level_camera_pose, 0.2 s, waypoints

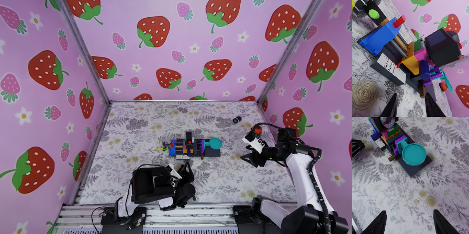R 335 701 357, -52 74 41, 63 1 78, 63. L 49 823 345, 17 16 97, 58 -82 3, 37. Camera 883, 0 77 64, 100 0 0
R584675339448574541563501578063 L512706336517516597558418503037

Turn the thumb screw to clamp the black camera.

R584675339448575541563501578063 L513702342524510596541409499036
